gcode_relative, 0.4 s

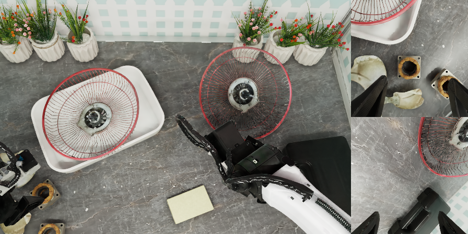R 300 -197 125, 38 -28 -88, 74 -49 47, 77. L 244 313 138, 34 -43 -84, -78 -63 1, 74. Camera 72 1 867, 43 -3 -90, -2 -100 2

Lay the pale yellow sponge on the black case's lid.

T1 G91 G1 X-15.1 Y31.7 Z6.0 A5.5 B7.5 C13.6 S77.8
T2 G91 G1 X0.0 Y0.0 Z0.0 A0.0 B0.0 C0.0 S73.9
